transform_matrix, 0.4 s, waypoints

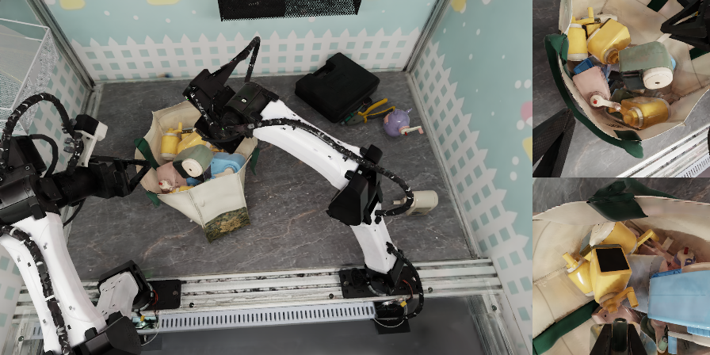R 320 99 228, 41 33 -85, -44 -74 -51, 11. L 204 256 303, 65 -56 -51, -39 -82 42, 92. Camera -158 1 873, 49 -3 -87, -6 -100 0
right matrix: 0.798 -0.440 0.411 0.320 -0.581 -0.742 0.334 0.099 0.158 -0.505 -0.848 0.228; gripper: 0.011
left matrix: 0.657 -0.386 0.648 0.204 0.071 -0.824 -0.563 0.256 0.751 0.415 -0.513 0.303; gripper: 0.092

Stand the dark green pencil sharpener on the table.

right matrix: 0.813 -0.386 0.436 0.307 -0.571 -0.677 0.465 0.103 0.116 -0.627 -0.770 0.287; gripper: 0.000
left matrix: 0.658 -0.385 0.647 0.204 0.072 -0.823 -0.563 0.256 0.750 0.417 -0.514 0.303; gripper: 0.093
